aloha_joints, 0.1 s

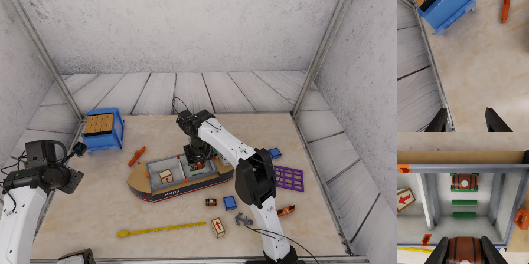R joints 36 127 121 -81 1 19, 363 -54 120, 5 2 -100, 27 -96 0, 41. L joints 14 61 60 -56 0 40, 261 372 201, 53 14 -83, -33 -87 -36, 44. Camera -136 -49 865, 66 -1 -75, -2 -100 -1
[0.238, 1.060, 1.044, -0.974, -0.004, 0.694, 0.47, 0.621, 2.214, 2.106, -1.418, 0.019, 0.338, 0.45]

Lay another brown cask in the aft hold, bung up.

[0.238, 1.062, 1.046, -0.974, -0.004, 0.694, 0.47, 0.622, 2.207, 2.097, -1.403, 0.016, 0.340, 0.34]
